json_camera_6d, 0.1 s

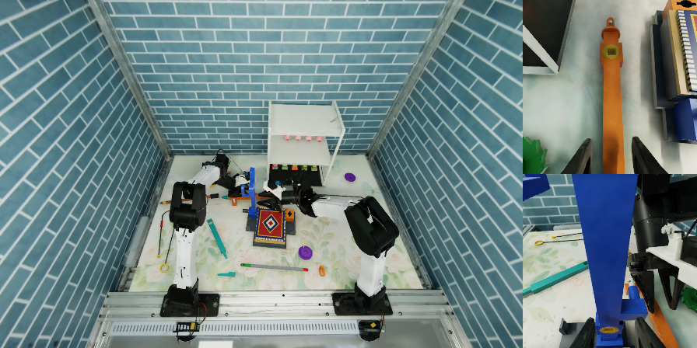R -3 104 891, -96 9 28, 11 -78 62, 37. L -64 86 1016, 73 42 54, 3 78 -63, 37. Camera 892, 0 -63 -78
{"right": {"position": [-0.003, 0.104, 0.891], "rotation": [-0.269, -0.619, -0.738, 0.108, -0.781, 0.615], "gripper": 0.037}, "left": {"position": [-0.064, 0.086, 1.016], "rotation": [0.687, -0.472, -0.552, 0.025, 0.775, -0.631], "gripper": 0.037}}

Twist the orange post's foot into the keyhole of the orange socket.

{"right": {"position": [0.002, 0.101, 0.876], "rotation": [-0.260, -0.629, -0.732, 0.091, -0.771, 0.630], "gripper": 0.037}, "left": {"position": [-0.064, 0.086, 1.016], "rotation": [0.687, -0.472, -0.552, 0.026, 0.776, -0.631], "gripper": 0.037}}
